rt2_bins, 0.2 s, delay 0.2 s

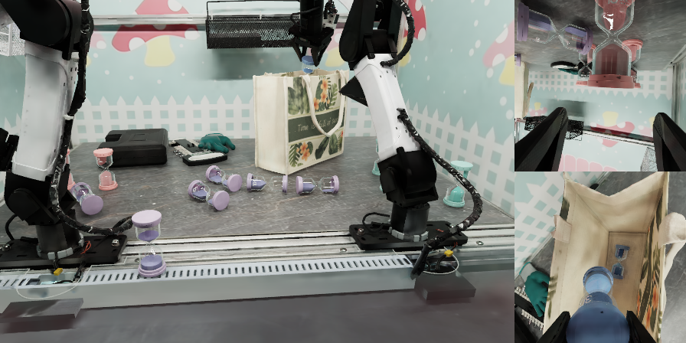R 462 -215 299, 52 -14 -84, -64 -71 -28, 43. L 133 429 125, 73 -24 -65, 31 95 0, 64. Camera -560 28 346, 94 -9 -34, -9 -100 0

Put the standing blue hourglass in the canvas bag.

0 131 131 110 131 139 127 255 128 128 128 128 128 128 79
